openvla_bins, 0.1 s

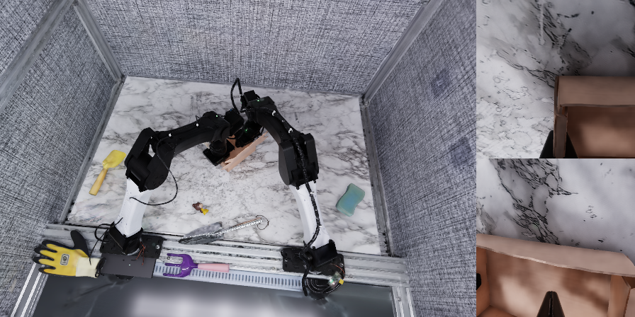R 0 -56 1028, -41 49 77, 67 -41 62, 0. L -71 9 995, -1 47 88, 75 -58 32, 5. Camera 915, 2 -46 -89

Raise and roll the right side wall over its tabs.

129 122 121 128 127 130 0 128 128 128 128 128 128 6
